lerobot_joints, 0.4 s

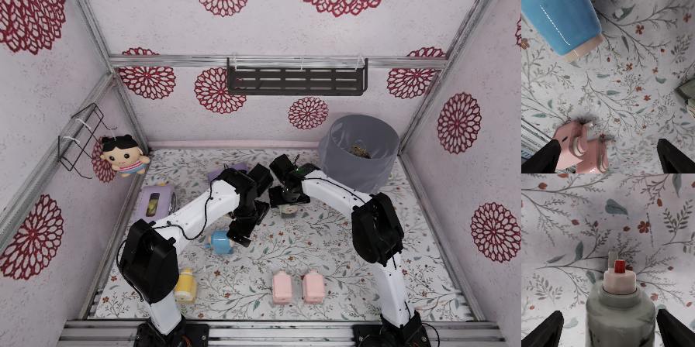R joints 35 127 106 -51 8 25, 423 -31 70, 33 6 -94, 16 -99 -1, 87. L joints -37 100 88 -72 6 -100, 261 86 145, 3 -14 -99, 88 -46 9, 88. Camera -131 59 879, 65 0 -76, 0 -100 0
{"right_j1.pos": 34.9, "right_j2.pos": 127.4, "right_j3.pos": 105.9, "right_j4.pos": -51.0, "right_j5.pos": 7.5, "right_j6.pos": 25.3, "right_grip.pos": 97, "left_j1.pos": -37.5, "left_j2.pos": 100.3, "left_j3.pos": 87.5, "left_j4.pos": -71.8, "left_j5.pos": 5.7, "left_j6.pos": -100.0, "left_grip.pos": 97}

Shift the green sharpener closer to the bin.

{"right_j1.pos": 34.6, "right_j2.pos": 129.7, "right_j3.pos": 106.9, "right_j4.pos": -51.2, "right_j5.pos": 7.7, "right_j6.pos": 24.8, "right_grip.pos": 73, "left_j1.pos": -37.5, "left_j2.pos": 100.3, "left_j3.pos": 87.5, "left_j4.pos": -71.8, "left_j5.pos": 5.7, "left_j6.pos": -100.0, "left_grip.pos": 97}
